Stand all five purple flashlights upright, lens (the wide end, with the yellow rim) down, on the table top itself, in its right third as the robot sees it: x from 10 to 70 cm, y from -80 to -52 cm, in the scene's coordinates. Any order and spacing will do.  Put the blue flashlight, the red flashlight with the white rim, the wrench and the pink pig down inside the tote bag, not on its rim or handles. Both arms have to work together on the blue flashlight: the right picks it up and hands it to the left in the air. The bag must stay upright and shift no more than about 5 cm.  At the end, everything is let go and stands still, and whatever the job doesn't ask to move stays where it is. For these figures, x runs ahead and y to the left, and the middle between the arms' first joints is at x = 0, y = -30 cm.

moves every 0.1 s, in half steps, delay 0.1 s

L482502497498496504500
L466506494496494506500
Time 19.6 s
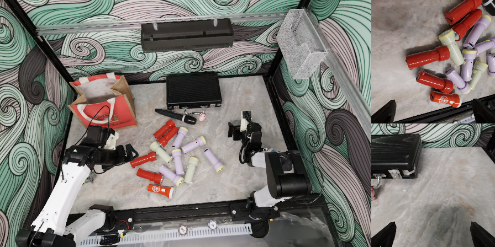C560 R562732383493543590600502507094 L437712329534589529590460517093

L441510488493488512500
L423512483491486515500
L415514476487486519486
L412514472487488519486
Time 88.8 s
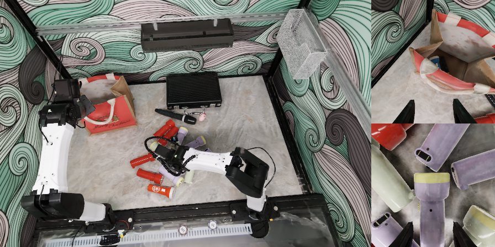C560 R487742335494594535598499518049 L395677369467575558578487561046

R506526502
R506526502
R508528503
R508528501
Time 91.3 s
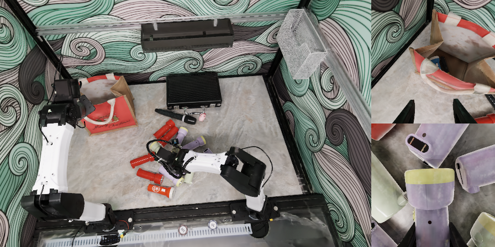C560 R488748335494594535598500519036 L395677369467575557578487561046

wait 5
R498496502
R498496502
R498496502
R496496502
R498496502
R498496502
R498496502
R500490502502500502490
R502484502
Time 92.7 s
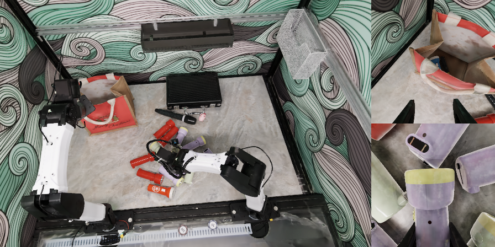C560 R488748335494594535598499519036 L395677369467575557578487561046

R506476502
R508470503
R512456503
R516444503
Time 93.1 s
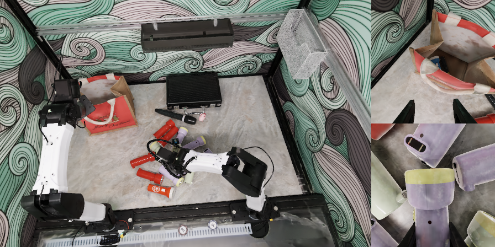C560 R489746335494594534598499519036 L395677369467575557578487561046

R525430510
R533418514502498502490
R548424525502496502490
R558434530500492500490
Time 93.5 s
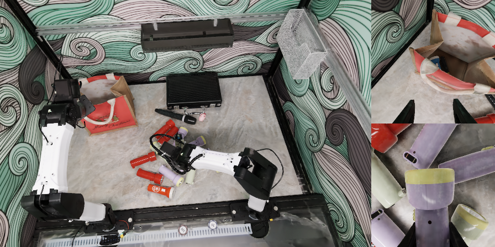C560 R493737337493593535598500519036 L395677369467575557578487561046

R568454537500488498490
R574470537498484496490
R576486537498482496490
R578498536498480496490
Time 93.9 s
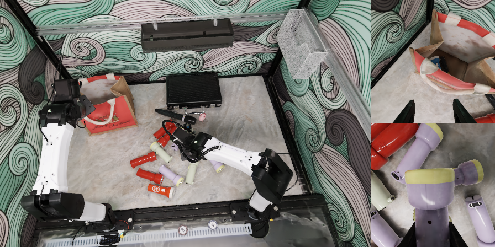C560 R503728344491593535598501521036 L395677369467575557578487561046

R574504535498478496490
R567506539500476498490
R561508542502476502490
R559510544504476502490
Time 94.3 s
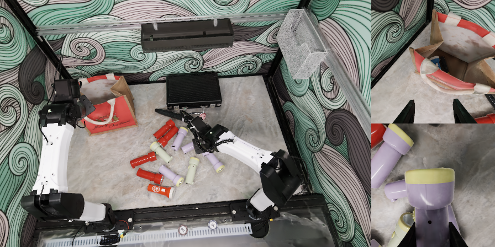C560 R517729351492594532596499526036 L395677369467575557578487561046

R557516544506474504490
R553518544506474504490
R551526544506474504490
R545530543508476505490
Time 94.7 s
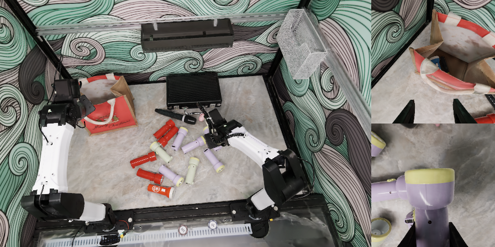C560 R530732358490595531594499533036 L395677369467575557578487561046

R524528530506480504490
R511540521504482504490
R503548516502484504490
R505552514502488504490
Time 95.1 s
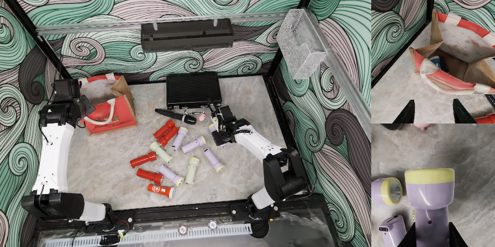C560 R536735363488594532592498539036 L395677369467575557578487561046

R503542512502492504490
R495534510504494504490
R489530509504496504490
R492532505
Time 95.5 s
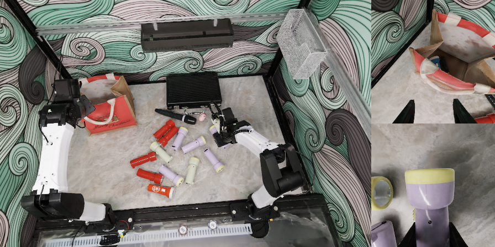C560 R538740364487594532591498542036 L395677369467575557578487561046

R492534501
R492528499
R492526501
R492528501
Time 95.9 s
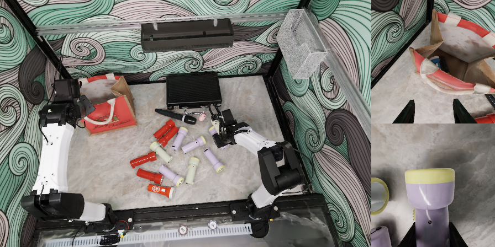C560 R538743365487594532591498542036 L395677369467575557578487561046

R492530499
R494528498
R494520498
R492514499
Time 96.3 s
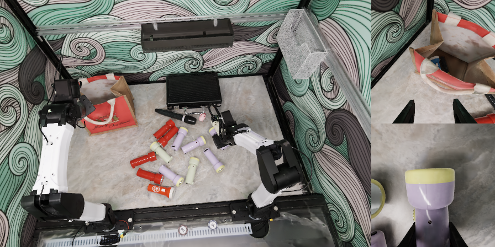C560 R538745365487594532591498542036 L395677369467575557578487561046

R492514499
R494514498
R494514498
R494512496
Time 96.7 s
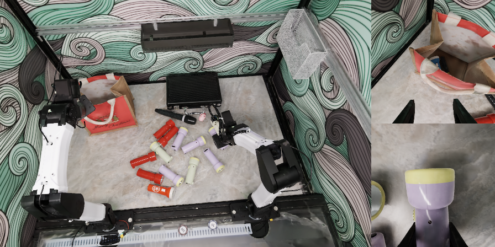C560 R537746365486594533590499543036 L395677369467575557578487561046

R494508498
R496502500
hold
hold
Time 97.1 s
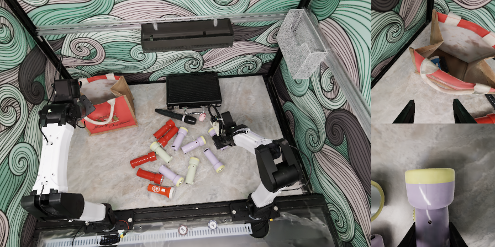C560 R537747365485593532590499543036 L395677369467575557578487561046

hold
hold
R502502498500500500516
R502502498500500500516
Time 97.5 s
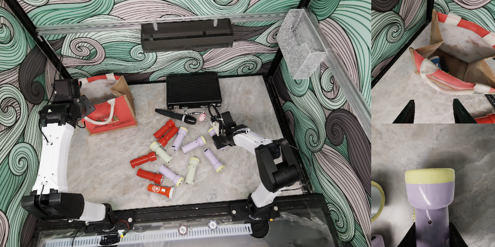C560 R537747365485593532590500543037 L395677369467575557578487561046

R500500498500500500511
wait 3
R502486498
R502474498
R502452498502500500500
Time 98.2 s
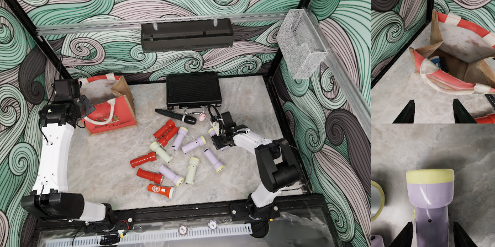C560 R537747364485594532590500543050 L395677369467575557578487561046

R500428502506500502500
R500416504519500509500
R500420498529500514500
R505438490531500516505
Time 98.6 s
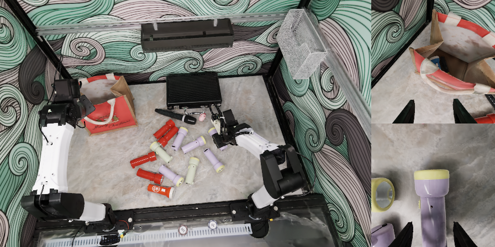C560 R537739364483592536590500543050 L395677369467575557578487561046

R507456488531500516505
R504466500529500514500
R501468508529500514500
R497470514523500510500
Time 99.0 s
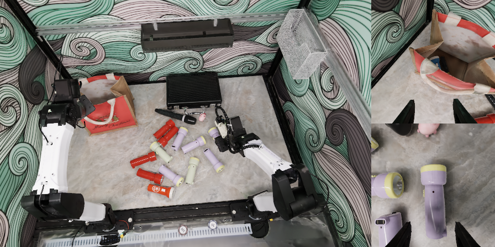C560 R538734360477585547590500543055 L395677369467575557578487561046

R497474516518500507500
R497478516512500505500
R497482514508500503500
R499486510508500503500
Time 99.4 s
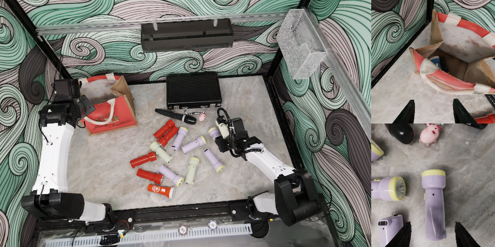C560 R538733361475582552590501543055 L395677369467575557578487561046

R499486510508500503500
R499486510506500502500
R500490506
R500494502
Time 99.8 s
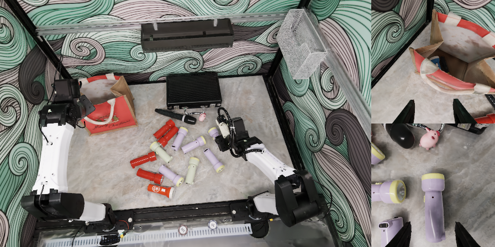C560 R538732362474580553590500543055 L395677369467575557578487561046

R500496502
R500496502
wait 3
R498514504500498500500
R497528508500496500500
R497550508
R498570502496496498500
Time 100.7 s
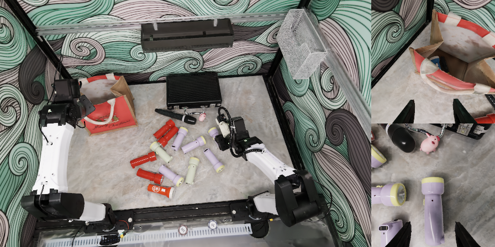C560 R538732363473579555590500544055 L395677369467575557578487561046

R498570498
R498554502
R498540504
R498536504
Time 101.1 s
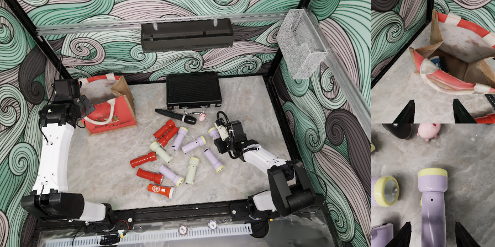C560 R538740363473580553589500545055 L395677369467575557578487561046

R500536500
R500530496
R500530494
R500532494
